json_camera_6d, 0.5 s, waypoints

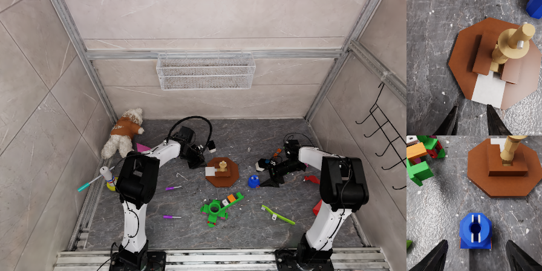R 264 193 932, -71 46 54, -2 -77 64, 71. L 1 129 978, 58 41 71, 28 71 -64, 34. Camera 897, 0 -64 -77
{"right": {"position": [0.264, 0.193, 0.932], "rotation": [-0.707, -0.442, -0.552, -0.017, -0.769, 0.639], "gripper": 0.071}, "left": {"position": [0.001, 0.129, 0.978], "rotation": [0.766, -0.570, -0.298, 0.283, 0.715, -0.640], "gripper": 0.034}}

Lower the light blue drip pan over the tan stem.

{"right": {"position": [0.265, 0.193, 0.932], "rotation": [-0.707, -0.442, -0.552, -0.017, -0.769, 0.639], "gripper": 0.071}, "left": {"position": [-0.094, 0.101, 0.994], "rotation": [0.596, -0.802, -0.029, 0.698, 0.536, -0.476], "gripper": 0.071}}
